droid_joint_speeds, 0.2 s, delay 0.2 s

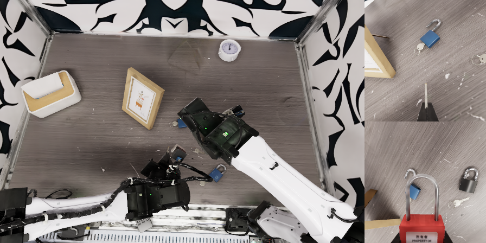R joints 44 83 71 -59 14 96, 261 -112 163, 40 4 -91, -74 -57 -35, 38. L joints -78 94 49 -18 -49 -29, 190 1 85, 79 -13 -60, -42 -82 -38, 2. Camera 66 -47 777, 34 0 -94, 3 -100 1

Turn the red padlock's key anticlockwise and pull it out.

[0.02, 0.22, 0.18, -0.37, -0.01, 0.10, 1.00, 0.00, 0.10, -0.14, 0.30, 0.02, 0.03, 1.00]
